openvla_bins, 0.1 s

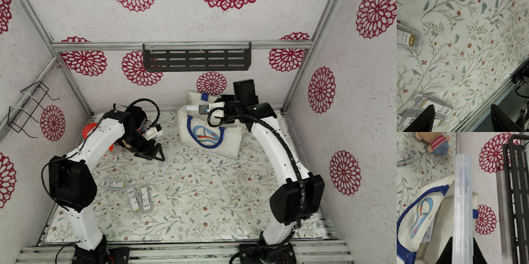R 58 -92 799, -56 -14 82, 2 -99 -16, 17. L -175 106 851, 49 63 61, 79 -1 -62, 67. Camera 892, -1 -63 -77

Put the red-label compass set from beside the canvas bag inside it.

133 120 144 116 134 137 30 127 126 138 131 101 121 188
